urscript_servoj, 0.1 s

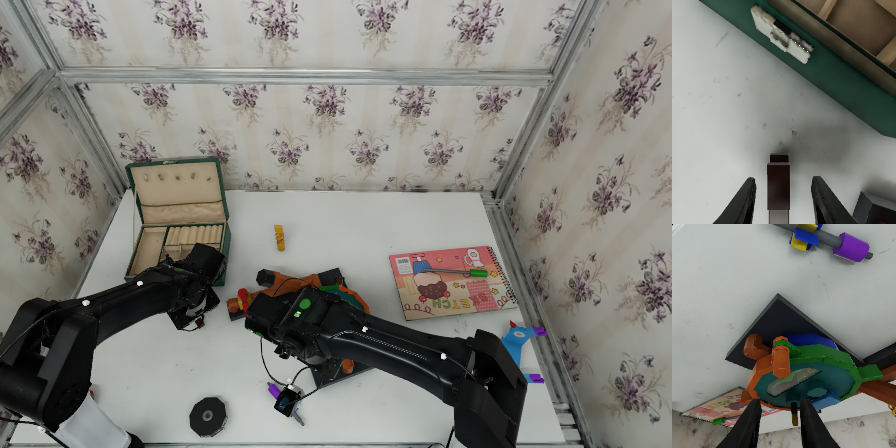R joints 61 98 83 -74 16 -87, 184 -49 136, 27 -11 -96, 50 86 4, 28. L joints -19 97 56 -36 -21 -57, 329 255 38, 32 27 -91, 65 -76 0, 40. Camera -113 -62 867, 65 -1 -76, 0 -100 2
servoj([1.0722, 1.7156, 1.4453, -1.2911, 0.2848, -1.5251]) # right
rq_move(176) # right
servoj([-0.3318, 1.6915, 0.9782, -0.6291, -0.3665, -0.9888]) # left
rq_move(140) # left

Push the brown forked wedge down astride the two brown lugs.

rq_move(175) # right
servoj([-0.3107, 1.7108, 0.9344, -0.5518, -0.3539, -0.9517]) # left
